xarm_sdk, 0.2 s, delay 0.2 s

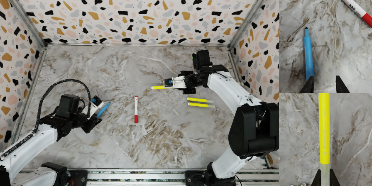R 397 -186 105, 29 42 -86, 93 9 36, 14. L 252 181 59, 38 -45 -81, -68 -73 9, 33. Camera -27 -9 819, 47 0 -88, 0 -100 0
right.set_servo_cartesian([396.7, -186.3, 105.3, 157.4, -21.5, 104.1])
right.set_gripper_position(125)
left.set_servo_cartesian([251.8, 181.5, 58.8, 173.5, -35.5, -39.0])
left.set_gripper_position(297)

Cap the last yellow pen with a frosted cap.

right.set_servo_cartesian([382.1, -324.7, 72.8, 179.1, -19.6, 87.8])
right.set_gripper_position(0)
left.set_servo_cartesian([267.2, 202.7, 58.3, 179.9, -34.9, -37.3])
left.set_gripper_position(318)
